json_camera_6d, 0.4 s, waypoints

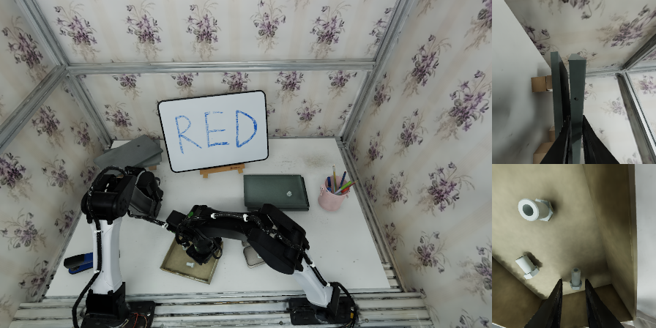R -129 310 841, 0 65 76, 61 -60 52, 27. L -473 23 1005, -75 -51 43, 7 -69 -72, 12. Camera 863, 0 -65 -76
{"right": {"position": [-0.129, 0.310, 0.841], "rotation": [-0.796, -0.457, 0.397, 0.605, -0.604, 0.519], "gripper": 0.027}, "left": {"position": [-0.473, 0.023, 1.005], "rotation": [-0.664, 0.507, -0.550, 0.065, -0.693, -0.718], "gripper": 0.012}}

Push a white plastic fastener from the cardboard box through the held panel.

{"right": {"position": [-0.127, 0.312, 0.844], "rotation": [-0.795, -0.457, 0.399, 0.606, -0.604, 0.517], "gripper": 0.028}, "left": {"position": [-0.473, 0.001, 0.979], "rotation": [-0.664, 0.549, -0.508, 0.067, -0.633, -0.771], "gripper": 0.000}}
